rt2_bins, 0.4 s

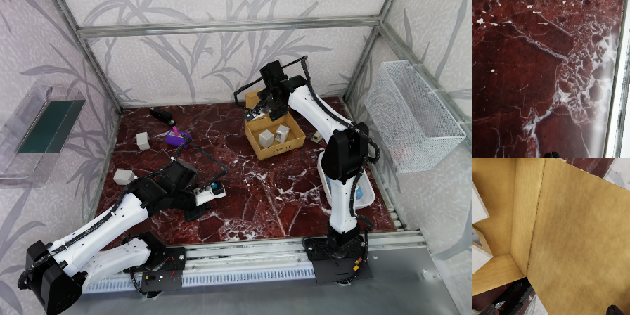R 488 -127 208, 59 3 -81, 72 44 54, 70. L 122 112 131, 11 -56 -82, -98 -20 0, 0. Camera -199 32 872, 57 -2 -82, -6 -100 -2

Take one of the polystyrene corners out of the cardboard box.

0 116 149 85 73 173 138 66 128 128 128 128 128 128 255
